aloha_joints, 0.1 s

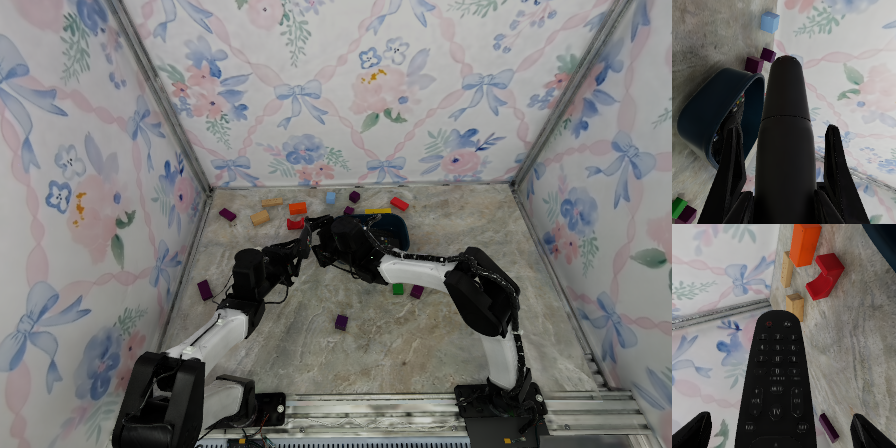R joints 49 119 80 16 4 100, 405 133 149, 66 64 -39, -38 -15 -91, 80. L joints -12 70 26 27 19 -102, 349 172 171, 81 -52 -28, 38 11 92, 37. Camera -118 68 882, 61 0 -80, -3 -100 -2
[-0.212, 1.216, 0.451, 0.473, 0.332, -1.785, 0.39, 0.847, 2.070, 1.401, 0.283, 0.066, 1.743, 0.83]

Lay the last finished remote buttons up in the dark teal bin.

[-0.212, 1.216, 0.451, 0.473, 0.332, -1.785, 0.00, 0.841, 2.101, 1.438, 0.288, 0.071, 1.739, 0.84]
